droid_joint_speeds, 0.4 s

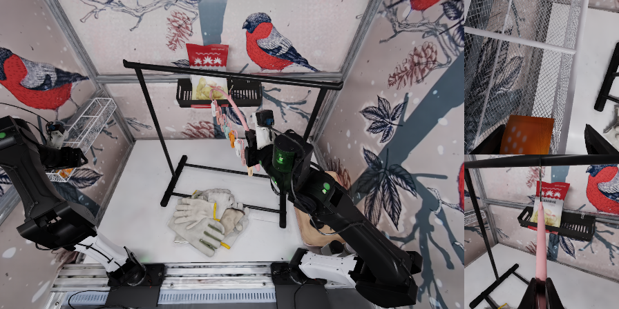R joints 49 63 87 -31 26 1, 272 -110 493, 91 39 -11, 40 -92 2, 12. L joints 41 100 123 -88 15 28, 302 514 332, 47 9 -88, 17 -99 -1, 78. Camera -128 -58 873, 65 0 -76, -1 -100 -1

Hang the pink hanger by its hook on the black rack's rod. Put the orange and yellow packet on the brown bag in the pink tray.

[0.35, 0.59, 0.38, 0.18, 0.44, 0.03, 1.00, 0.02, -0.01, -0.01, -0.01, 0.06, 0.08, 0.15]
